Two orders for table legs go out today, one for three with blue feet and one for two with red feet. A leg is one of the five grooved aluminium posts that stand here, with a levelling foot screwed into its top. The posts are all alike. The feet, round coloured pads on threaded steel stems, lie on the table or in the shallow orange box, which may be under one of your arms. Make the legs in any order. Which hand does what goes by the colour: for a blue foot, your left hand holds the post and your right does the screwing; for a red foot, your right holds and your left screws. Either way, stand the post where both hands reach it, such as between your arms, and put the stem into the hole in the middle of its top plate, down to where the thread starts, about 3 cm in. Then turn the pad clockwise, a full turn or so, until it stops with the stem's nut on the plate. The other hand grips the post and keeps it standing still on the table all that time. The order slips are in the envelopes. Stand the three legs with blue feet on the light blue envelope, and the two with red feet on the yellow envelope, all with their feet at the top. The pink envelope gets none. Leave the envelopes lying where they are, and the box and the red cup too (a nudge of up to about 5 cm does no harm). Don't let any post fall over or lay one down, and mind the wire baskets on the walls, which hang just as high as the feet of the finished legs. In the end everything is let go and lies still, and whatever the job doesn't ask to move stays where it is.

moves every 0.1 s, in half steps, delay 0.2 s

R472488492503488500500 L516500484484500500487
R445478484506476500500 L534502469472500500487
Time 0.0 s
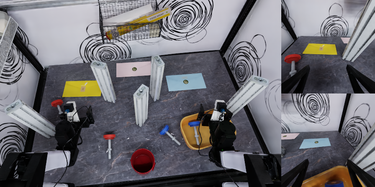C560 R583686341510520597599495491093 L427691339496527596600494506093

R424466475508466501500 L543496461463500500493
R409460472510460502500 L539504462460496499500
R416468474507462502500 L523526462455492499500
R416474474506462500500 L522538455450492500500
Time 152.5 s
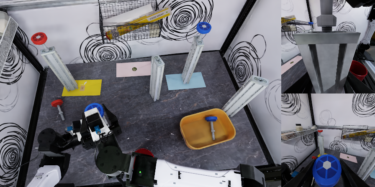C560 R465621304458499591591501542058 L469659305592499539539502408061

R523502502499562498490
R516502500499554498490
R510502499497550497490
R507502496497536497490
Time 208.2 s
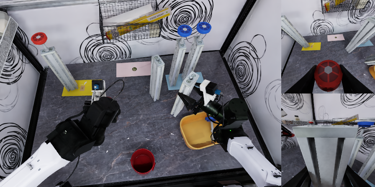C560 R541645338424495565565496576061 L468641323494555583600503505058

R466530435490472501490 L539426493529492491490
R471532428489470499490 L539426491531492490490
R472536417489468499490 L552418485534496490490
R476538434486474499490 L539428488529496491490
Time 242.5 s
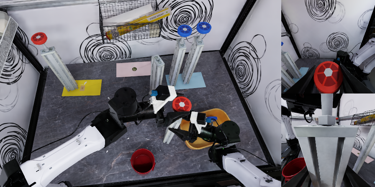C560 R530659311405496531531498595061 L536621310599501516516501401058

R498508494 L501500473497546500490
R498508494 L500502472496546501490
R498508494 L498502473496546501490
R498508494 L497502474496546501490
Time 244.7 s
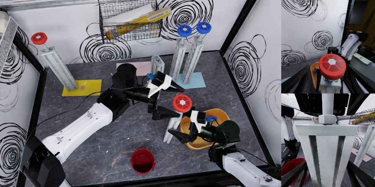C560 R531660312406497533533499594089 L533627314597503477477495403092

R538484486505504503500 L466524487515512487500
R543486482504504502500 L467532489514512488500
R559490480504510502500 L466540497512510490500
R569492473501512502500 L469548500511510491500
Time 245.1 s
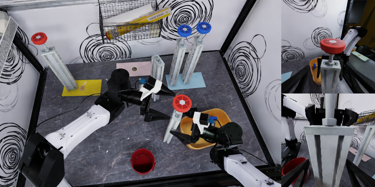C560 R532659311406496534534499594089 L528635315597502475475493403092

R566496473498514501500 L474552501509510492500
R561498485498520501500 L482560500508510494500
R554504499496524501500 L489556496508508494500
R544510505493522501500 L492540494509506495500
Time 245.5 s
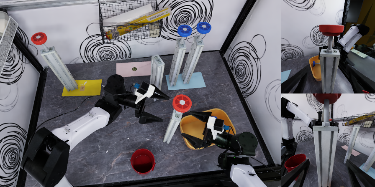C560 R545658308410495543543496590089 L523644316596500471472495404092

R537512513491524502500 L492534494509504495500
R534512516491526502500 L495526494510504494500
R536512522493530504500 L496530495510504494500
R534510521494526502500 L497528497507502496500
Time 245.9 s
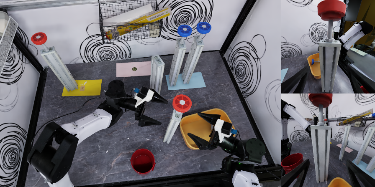C560 R551658308415495553553496585089 L523652315595500469469495405092

R529510522494524502500 L496522495506502498500
R527508519496522501500 L498514494506502498500
R525506518496522501500 L498514494507502496500
R527506517497522503500 L499518496506502498500
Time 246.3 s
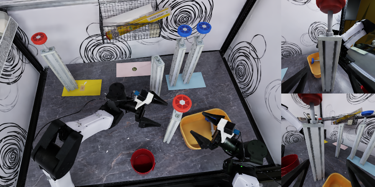C560 R555659310421496561561498579089 L523655316595499469469496405092

R527508517497520503500 L499520496506502498500
R527508517497520503500 L499518496506502498500
R522504513498516501500 L498514494506502498500
R515502508500512500500 L498510494506502498500
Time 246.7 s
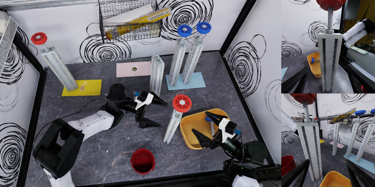C560 R558660311426496567567500574089 L523657316595499469469496405092

R511500507500508500500 L498508494506502498500
R509500505500506500500 L498508494507502496500
R509500505500506500500 L498508494507502496500
R509500505500506500500 L498508494506502498500
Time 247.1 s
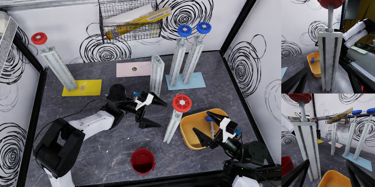C560 R559661312428496569569500572089 L523658316595499469469496405092

R507500505 L497506497
R503500503
hold
hold
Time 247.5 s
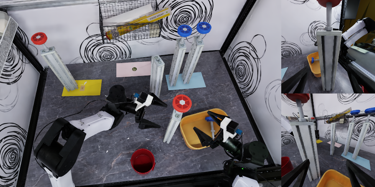C560 R560661313429496570571500571089 L523659315595499469469498405092

hold
hold
hold
L526498491
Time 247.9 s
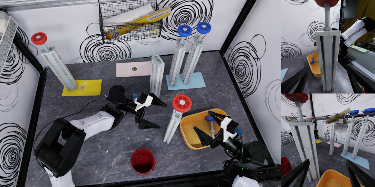C560 R560661313430496571572500570089 L523659315595499468468500405092

L550496482
L566496479
L574492482499496498500
L560488497500494497500
L546486505500492497500
L529482512500492497500
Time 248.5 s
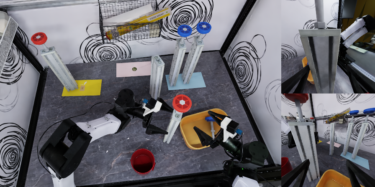C560 R560661313430496571572500570089 L531660309593499464464499407092

L519480513500492497500
L513480512500492497500
L510482512502494499500
L511482509
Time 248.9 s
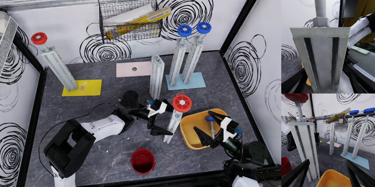C560 R560661313430496571572500570089 L535660309594499466466499406092

L509482508
L508484506502496499460
L504490502500498500460
L501492502500498500465
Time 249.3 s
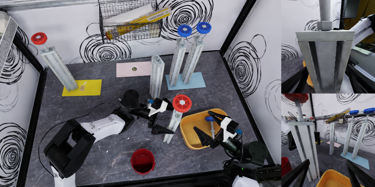C560 R560661313430496571572500570089 L535659310595499467467499405083

L500494500500500500479
L499494498500500500479
L499494498500500500479
L499494498
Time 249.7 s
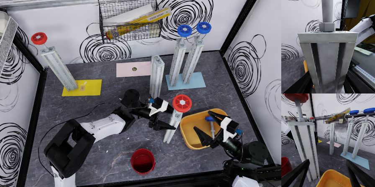C560 R560661313430496571572500570089 L536659311595499468468499405061

L499494498
L499476498
L499458498
L499442498
L495426497
L495428494506502492490
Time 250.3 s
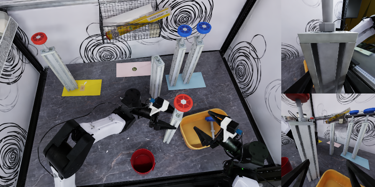C560 R560661313430496571572500570089 L536659311595500469469497405061

L494430492511502488490
L495430494516504484490
L495430494516504484490
L494430492517504486490
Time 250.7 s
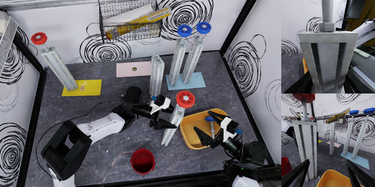C560 R560661313430496571572500570089 L536659311595503470470490405061

L494430492518504485490
L494430492518504485490
L495432494521504482490
L495438494521504482490
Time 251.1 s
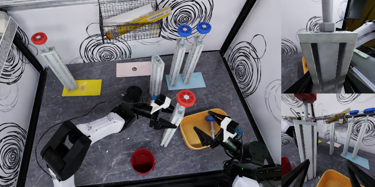C560 R560661313430496571572500570089 L536658311595503470471487405061

L496452495520502483490
L497472497517502489490
L498490501510500494490
L501502504
